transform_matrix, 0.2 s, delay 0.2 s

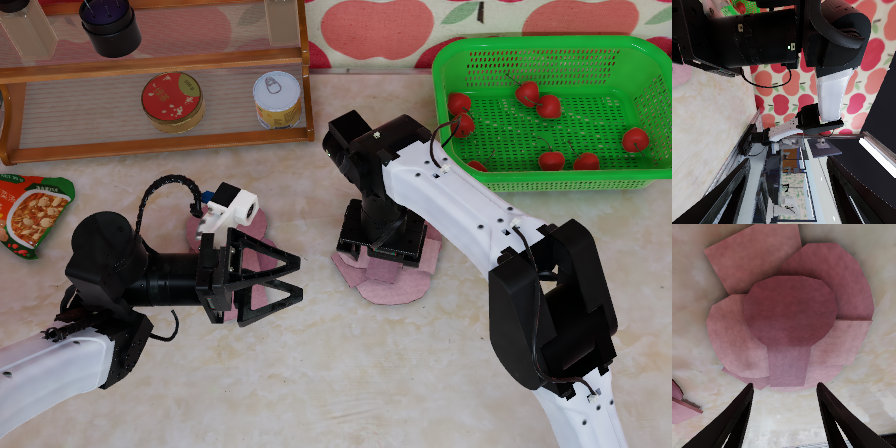R 381 -63 43, -6 -3 -100, -25 -97 4, 65. L 272 51 221, 0 -100 0, 1 0 100, 78. Camera 0 1 848, 48 0 -88, -1 -100 0
right matrix: 0.966 -0.251 -0.061 0.381 -0.253 -0.967 -0.027 -0.063 -0.053 0.041 -0.998 0.043; gripper: 0.065
left matrix: 1.000 0.008 -0.003 0.272 -0.003 -0.002 -1.000 0.051 -0.008 1.000 -0.002 0.221; gripper: 0.078

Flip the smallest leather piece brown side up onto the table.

right matrix: 0.967 -0.254 -0.017 0.387 -0.254 -0.967 -0.001 -0.064 -0.016 0.005 -1.000 0.023
